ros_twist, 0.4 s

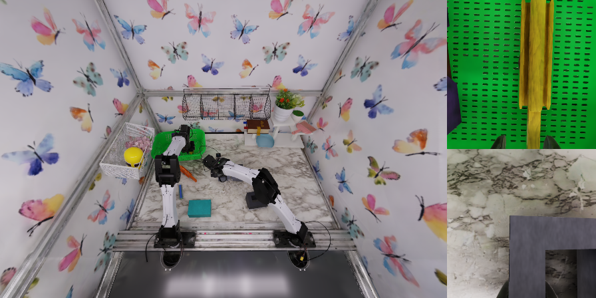R 381 82 38, 47 -2 -88, 2 -100 3, 20. L 544 304 75, 38 6 -92, 17 -98 0, 31. Camera -124 59 888, 64 0 -77, 0 -100 0

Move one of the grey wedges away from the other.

right_twist: {linear: {x: 0.008, y: -0.036, z: 0.139}, angular: {x: 0.03, y: -0.05, z: -0.19}}
right_gripper: {position: 0.000}
left_twist: {linear: {x: 0.000, y: 0.000, z: 0.000}, angular: {x: 0.00, y: 0.00, z: 0.00}}
left_gripper: {position: 0.032}
